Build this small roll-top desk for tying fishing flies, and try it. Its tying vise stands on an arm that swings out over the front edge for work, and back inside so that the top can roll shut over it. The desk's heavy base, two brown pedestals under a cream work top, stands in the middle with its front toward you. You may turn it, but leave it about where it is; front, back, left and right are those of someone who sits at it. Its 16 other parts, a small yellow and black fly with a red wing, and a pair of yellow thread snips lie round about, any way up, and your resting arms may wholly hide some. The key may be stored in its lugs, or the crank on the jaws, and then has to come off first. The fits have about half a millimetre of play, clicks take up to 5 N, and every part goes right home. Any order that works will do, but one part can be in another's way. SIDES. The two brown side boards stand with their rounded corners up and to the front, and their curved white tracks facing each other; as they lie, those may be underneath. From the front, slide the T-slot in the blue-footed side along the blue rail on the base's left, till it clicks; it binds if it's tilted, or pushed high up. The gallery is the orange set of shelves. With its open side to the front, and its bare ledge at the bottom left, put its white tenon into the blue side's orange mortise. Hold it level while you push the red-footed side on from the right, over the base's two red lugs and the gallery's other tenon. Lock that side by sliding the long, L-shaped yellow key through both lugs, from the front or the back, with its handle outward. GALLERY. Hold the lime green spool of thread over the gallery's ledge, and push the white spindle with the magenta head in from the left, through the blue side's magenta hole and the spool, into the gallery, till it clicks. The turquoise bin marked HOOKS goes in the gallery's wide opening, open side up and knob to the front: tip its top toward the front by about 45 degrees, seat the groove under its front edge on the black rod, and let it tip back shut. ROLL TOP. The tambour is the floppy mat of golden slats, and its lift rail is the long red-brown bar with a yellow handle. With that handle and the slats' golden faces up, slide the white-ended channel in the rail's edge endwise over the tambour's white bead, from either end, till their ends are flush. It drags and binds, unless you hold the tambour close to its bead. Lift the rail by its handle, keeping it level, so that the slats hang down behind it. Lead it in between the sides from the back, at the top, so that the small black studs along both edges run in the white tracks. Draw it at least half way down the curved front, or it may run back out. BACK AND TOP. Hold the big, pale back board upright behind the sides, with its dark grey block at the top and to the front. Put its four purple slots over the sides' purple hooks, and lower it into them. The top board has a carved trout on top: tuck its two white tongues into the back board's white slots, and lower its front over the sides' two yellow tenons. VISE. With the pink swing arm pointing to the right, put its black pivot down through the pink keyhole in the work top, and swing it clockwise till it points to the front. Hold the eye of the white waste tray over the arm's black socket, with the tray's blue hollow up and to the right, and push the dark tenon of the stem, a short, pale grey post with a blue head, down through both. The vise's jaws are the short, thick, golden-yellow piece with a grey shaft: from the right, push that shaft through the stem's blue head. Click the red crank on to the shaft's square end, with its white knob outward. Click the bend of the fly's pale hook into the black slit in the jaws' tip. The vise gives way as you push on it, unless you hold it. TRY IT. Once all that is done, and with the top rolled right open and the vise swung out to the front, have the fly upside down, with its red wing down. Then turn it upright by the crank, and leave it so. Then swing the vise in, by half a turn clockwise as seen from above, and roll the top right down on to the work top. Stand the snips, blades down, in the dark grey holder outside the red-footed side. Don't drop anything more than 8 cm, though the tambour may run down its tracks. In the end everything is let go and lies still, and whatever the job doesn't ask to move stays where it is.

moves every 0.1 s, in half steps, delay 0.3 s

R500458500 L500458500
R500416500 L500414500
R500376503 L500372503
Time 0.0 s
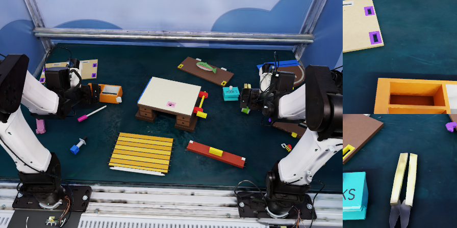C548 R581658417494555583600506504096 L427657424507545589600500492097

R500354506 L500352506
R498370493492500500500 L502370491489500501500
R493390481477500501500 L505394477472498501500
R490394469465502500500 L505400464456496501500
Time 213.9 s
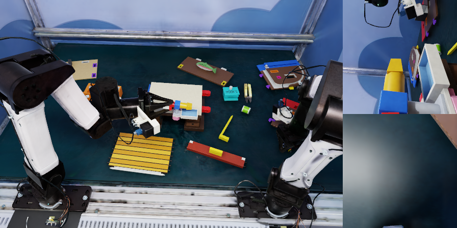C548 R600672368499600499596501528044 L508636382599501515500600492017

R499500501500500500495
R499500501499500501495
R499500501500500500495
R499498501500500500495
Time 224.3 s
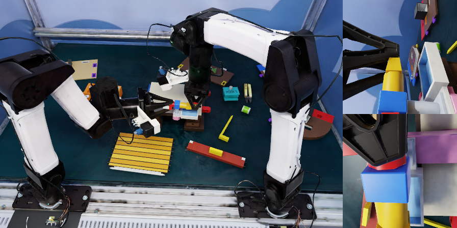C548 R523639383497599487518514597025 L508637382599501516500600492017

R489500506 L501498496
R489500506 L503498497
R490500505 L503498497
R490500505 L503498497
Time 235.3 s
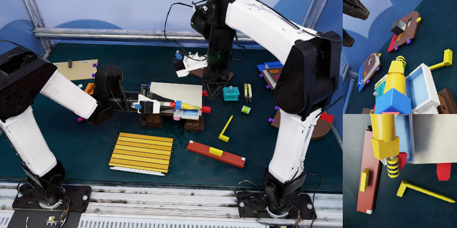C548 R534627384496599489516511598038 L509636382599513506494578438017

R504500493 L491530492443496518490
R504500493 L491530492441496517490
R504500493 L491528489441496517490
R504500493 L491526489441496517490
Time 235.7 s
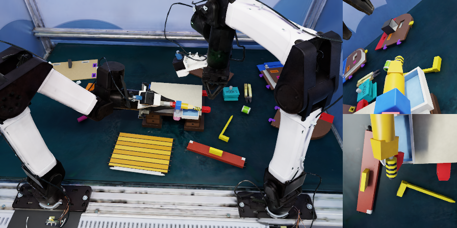C548 R534627384496599489516511598038 L509637382599517503491562422017

R504500493 L491524489440496519490
R504500493 L491522489440498519490
R504500493 L491522489439498517490
R504500493 L491518492443498516490
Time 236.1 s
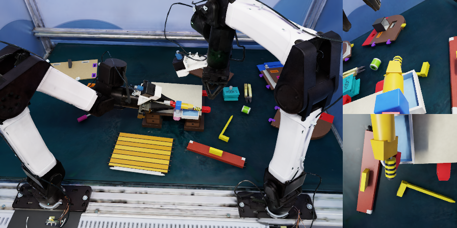C548 R534627384496599489516511598038 L509637382598519499490547412017

R504500493 L493514496450498514490
R504500493 L496510499460498512490
R504500493 L497508503465498509490
R504500493 L497506506475498507490
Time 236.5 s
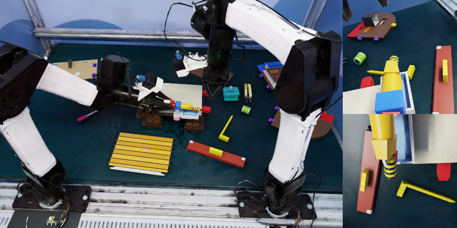C548 R534627384496599489516511598038 L509637382597522495489526404017

R504500493 L498504509483498507490
R504500493 L498504509489496506490
R504500493 L498504509492496506490
R504500493 L496504507493496505490
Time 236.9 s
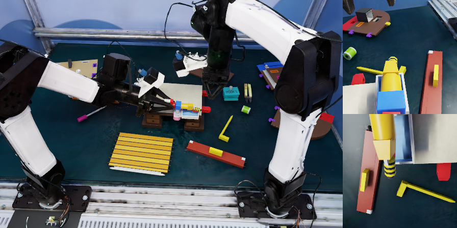C548 R534627384496599489516511598038 L509637382597523491488512401017

R504500493 L496504507496496504490
R504500493 L496504507496496504490
R504500493 L496504507496496504490
R504500493 L496504507
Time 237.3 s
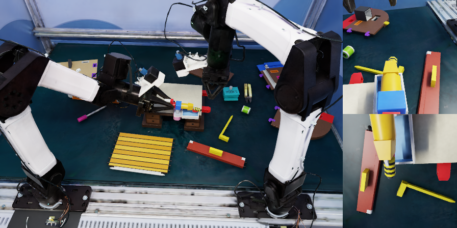C548 R534627384496599489516511598038 L509637382597524491488510401017

R504500493 L497504506
R504500493 L499504504
R504500493 L499504504
R504500493 L499504504
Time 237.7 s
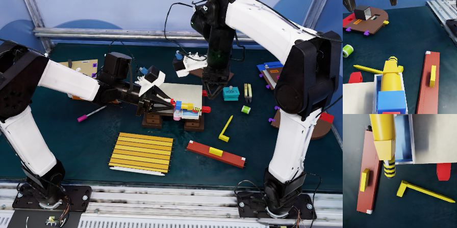C548 R534627384496599489516511598038 L509637382597524491488508401017

R505500494 L499504504
R505500494 L499504504
R504500493 L499504504
R504500493 L499504504
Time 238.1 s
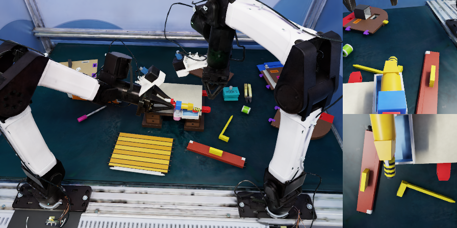C548 R534627384496599489516511598038 L509637382596525490488507401017

R504500493 L499504504
R505500494 L499504504
R504500493 L499504504
R504500493 L500504503
R504500493 L500504503501498501514
R504500493 L500504503501498501514
R504500493 L499502501501500501512
R504500493
R505500494
R505500494 L501494501
R504500493 L501494501
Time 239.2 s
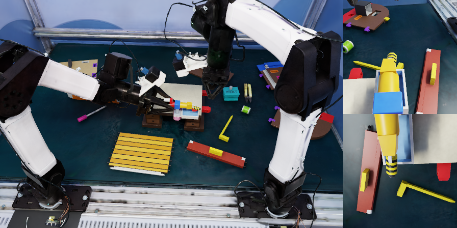C548 R534627384496599489516511598038 L509638382596526491489506401029

R504500493 L501494501
R504500493 L501494501
R504500493 L501496501
R504500493
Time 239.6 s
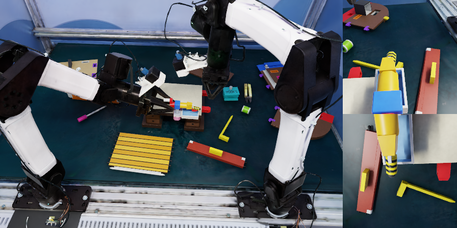C548 R534627384496599489516511598038 L508638382596526491489507401029

R504500493
R505500494
R504500493
R504500493
R504500493
R505500494
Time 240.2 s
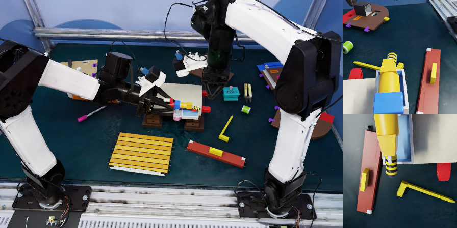C548 R534627384496599489516511598038 L509638383596526491489507401029

R504500493
R504500493
R512504481498516496523 L473492503
R520506472501530493523 L446486506
R528504487507544490513 L427482512507498498500
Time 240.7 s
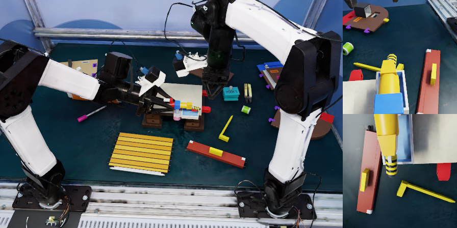C548 R534627384496599489516511598038 L509638383596525491488508401029

R529494516517552491500 L424472512520500496500
R529492540521556492500 L443474513534500493500
R532500554522558490500 L457482515542500492500
R533502565525560490500 L471488517549500493500
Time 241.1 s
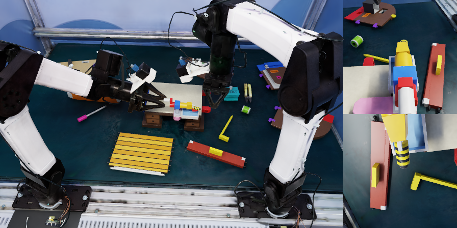C548 R537630379499599485530515594061 L501637387597525495492510401029

R531504574526558492500 L474492520552498493500
R530506581529558491500 L476494521555496493500
R529510591529558491500 L477494522556494494500
R528510601532558491500 L477492525558494496500
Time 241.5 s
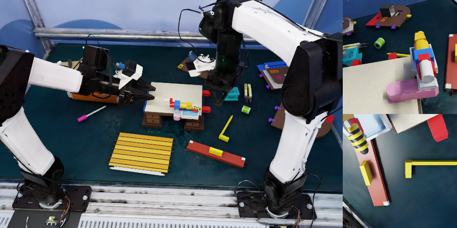C548 R543630382503599487555509583061 L493634392598522502495530405029

R527508608536558492500 L479492527556492497500
R528504612541558494500 L476496530555488499500
R528500615545556495500 L476500527554486500500
R530502622548556495500 L475504528552484502500
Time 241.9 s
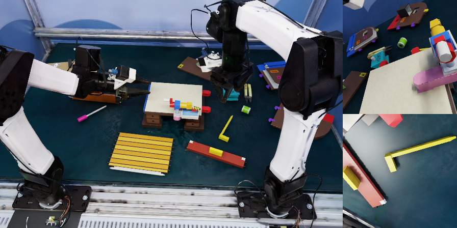C548 R549632387508599487576503565061 L490631397598517509499555417029

R531502627549556493500 L473502530554484503500
R532504631552558493500 L472498528554484503500
R535504631555558493500 L470498527554482503500
R538504628555558493500 L470496524553482504500
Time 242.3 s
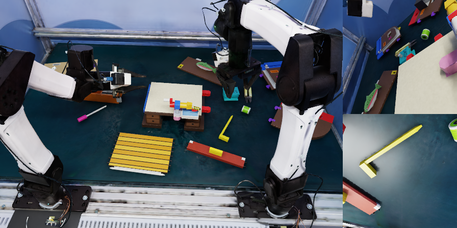C548 R557634393513598487592493539061 L486629402598511519503579438029

R541502631556556491500 L470496524553480504500
R543500631558556490500 L469494523554480506500
R546500631558556490500 L467494521553478507500
R550500626558556490500 L467492519553478507500
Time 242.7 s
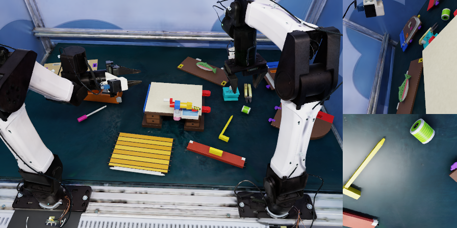C548 R564636399516598489598486516061 L482627405596506526506591459029

R555500628559558489500 L465490517553478507500
R557500625559558489500 L465492514550476507500
R560498624559558486500 L464490513550476507500
R563498621560556484500 L464488510549474509500
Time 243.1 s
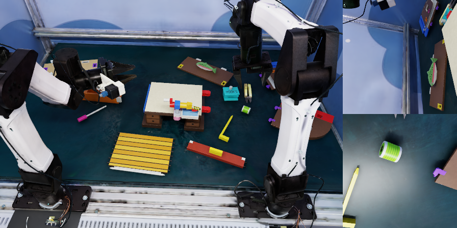C548 R571638405520598492597479488061 L478625408594500533505599487029

R566496621560556484500 L462486509549474509500
R568496618560556484500 L464488508546474509500
R571496618561556483500 L465488506541476508500
R575496617563556481500 L471492506533478505500
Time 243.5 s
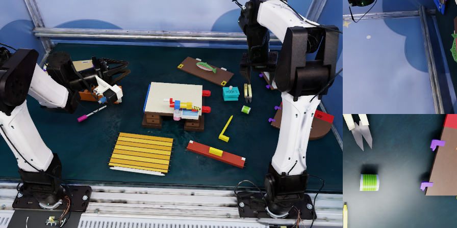C548 R580640411525597494589475461062 L473622409591493540501599514029

R577494615561556480500 L475496504526480504500
R580492618563558478500 L482502502514484502500
R582490618563558478500 L486506504506488500500
R585492615563556478500 L490508505499490499500
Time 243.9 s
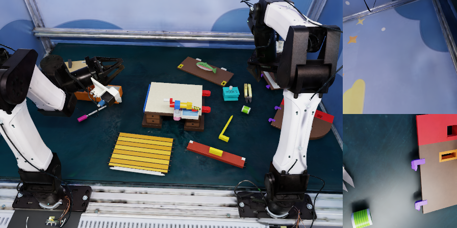C548 R589642415530595495574474438062 L469619410589488545495593536029

R588490615563556478500 L490512505494490497500
R587490616562554476500 L493512505494490497500
R581488616560550476500 L493512505493490496500
R571486610555542477500 L493510505494492497500
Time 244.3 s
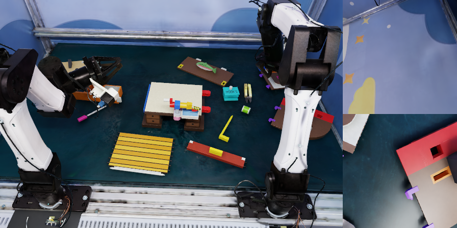C548 R599644420535594496553477418062 L468618410588486545493590543029

R561484606551532479500 L496506504494494497500
R553482599547526478500
R547480594543522479500
R545480587540518480500
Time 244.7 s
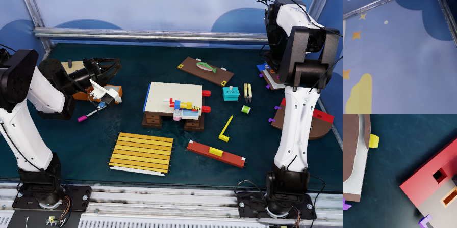C548 R607645426539592497532484407062 L467619410586486548492591541029

R544482580537516483500
R543482574535514483500 L503502497
R539482576535512483500 L503500497
R535482578535510483500
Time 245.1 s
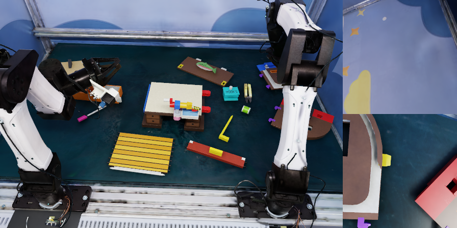C548 R610646432542591499524488404062 L466620411585486550492591540029

R532482575533508484500
R533482571532506483500 L500496497
R532482566532506483500 L500496497
R530482562532504483500 L500496497
